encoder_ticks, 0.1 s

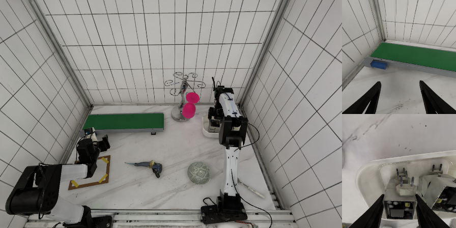R joints -10 141 135 -80 0 7, 484 -387 82, 7 -2 -100, -28 -96 0, 59. L joints -2 89 25 42 -8 -7, 403 308 108, 93 9 -36, 12 -99 6, 78. Camera -135 -68 860, 67 -4 -74, -9 -100 -2
1932,3651,3582,1135,2050,2127,59,2026,3060,2336,2530,1954,1971,78

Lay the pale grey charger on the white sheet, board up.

1949,3413,3309,1210,2058,2188,45,1898,2971,2301,2478,1904,1964,78
